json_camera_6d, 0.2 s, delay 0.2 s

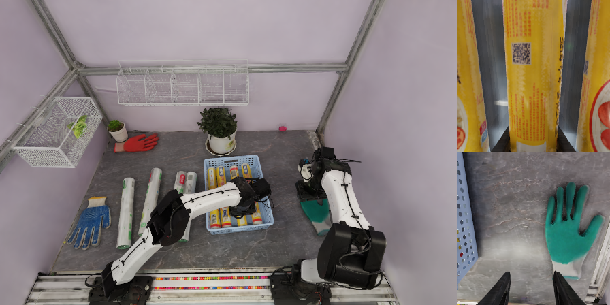R 289 164 820, -3 47 88, 99 -9 8, 46. L 48 242 909, -2 45 89, 99 -10 7, 38. Camera 879, 0 -63 -77
{"right": {"position": [0.289, 0.164, 0.820], "rotation": [-0.111, -0.879, 0.464, 0.993, -0.085, 0.077], "gripper": 0.046}, "left": {"position": [0.048, 0.242, 0.909], "rotation": [-0.117, -0.890, 0.440, 0.993, -0.095, 0.072], "gripper": 0.038}}

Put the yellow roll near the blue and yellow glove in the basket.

{"right": {"position": [0.289, 0.164, 0.820], "rotation": [-0.111, -0.879, 0.465, 0.993, -0.085, 0.077], "gripper": 0.046}, "left": {"position": [0.070, 0.232, 0.906], "rotation": [-0.128, -0.895, 0.427, 0.991, -0.128, 0.031], "gripper": 0.000}}
